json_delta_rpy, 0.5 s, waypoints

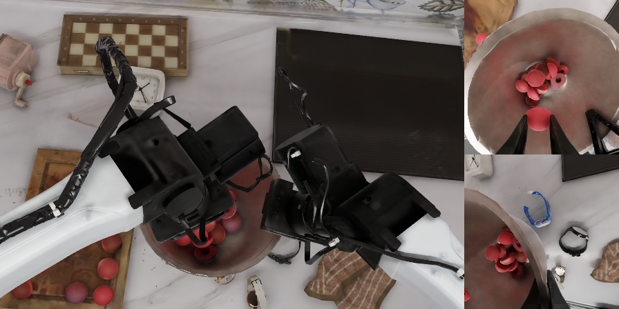R 232 -138 159, 30 26 -92, -18 -93 -32, 8. L 225 -21 191, 16 -14 -98, 41 -89 20, 27. Camera -4 -7 863, 42 -9 -90, -4 -100 8

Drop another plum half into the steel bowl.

{"right": {"position": {"x": 0.1, "y": 0.0, "z": 0.1}, "grip": 0.00}, "left": {"position": {"x": 2.5, "y": -2.1, "z": -26.8}, "rotation": {"roll": 0.9, "pitch": -1.1, "yaw": 0.7}, "grip": 0.26}}
